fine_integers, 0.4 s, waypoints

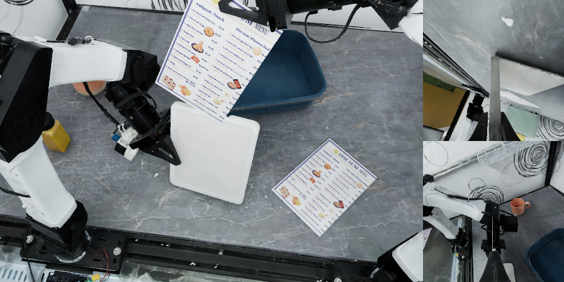R 277 39 401, 8 93 -36, 93 -20 -31, 0. L 192 127 85, -37 -61 -71, 93 -19 -32, 13. Camera -141 9 708, 52 7 -85, 13 -99 0
27698,3874,40089,-17196,-11081,-8561,43,19224,12736,8474,19935,18541,-10878,1327

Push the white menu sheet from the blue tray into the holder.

26440,1092,38289,-17592,-11199,-7464,0,19284,12719,8458,19783,18680,-10887,0
